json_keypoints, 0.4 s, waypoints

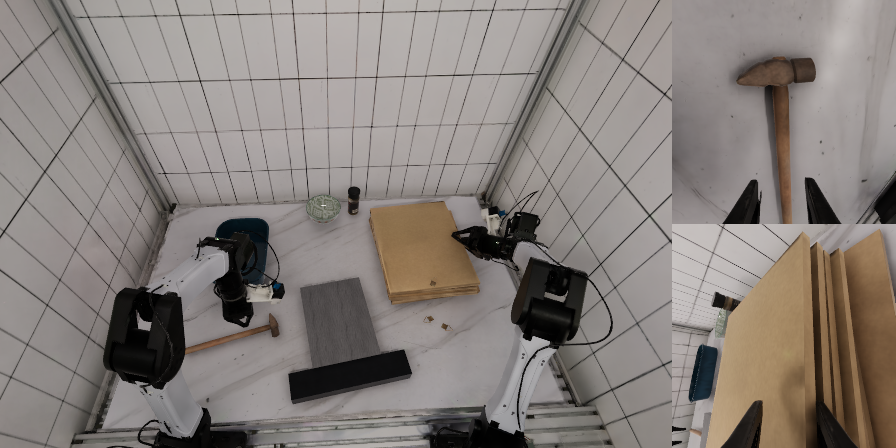R 539 -355 94, 61 65 -46, 8 -63 -77, 39. L 280 245 81, -14 -4 -99, -95 -28 15, 31. Camera -113 1 919, 65 1 -76, 2 -100 0
{"right": {"points": [466.0, -432.4, 149.2, 536.5, -336.2, 116.8, 541.1, -373.5, 70.7]}, "left": {"points": [297.0, 250.1, 199.4, 255.5, 237.6, 84.7, 303.7, 252.1, 77.0]}}

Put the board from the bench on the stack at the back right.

{"right": {"points": [470.7, -451.0, 163.7, 541.6, -357.7, 124.0, 546.7, -399.4, 80.8]}, "left": {"points": [297.2, 250.2, 199.4, 255.1, 237.5, 84.8, 304.0, 252.3, 76.9]}}
